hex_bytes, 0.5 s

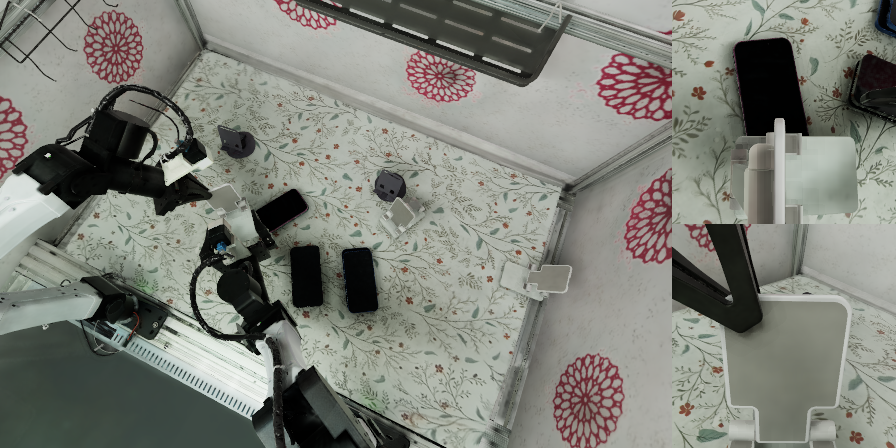R -216 688 217, -35 16 92, 93 -8 37, 92. L -269 650 272, 62 78 10, 37 -17 -91, 4. Camera 853, 0 95 30, 100 0 0

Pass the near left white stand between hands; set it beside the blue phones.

8277C49AD8627B4830013800800800800800800FFF
